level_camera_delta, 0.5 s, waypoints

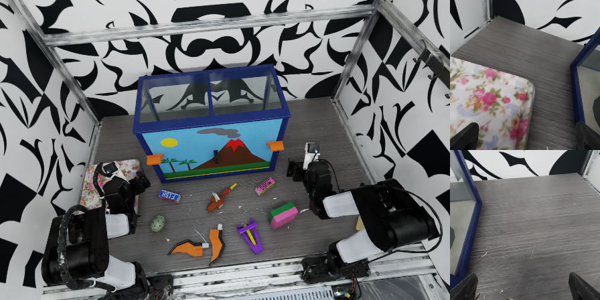R 269 805 488, 0 41 91, 100 0 0, 89. L -374 806 430, -23 41 88, 92 -21 34, 91. Camera 889, -2 83 56, 100 3 0

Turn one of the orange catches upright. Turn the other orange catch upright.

R481412449541527598461 L548414474538524405461
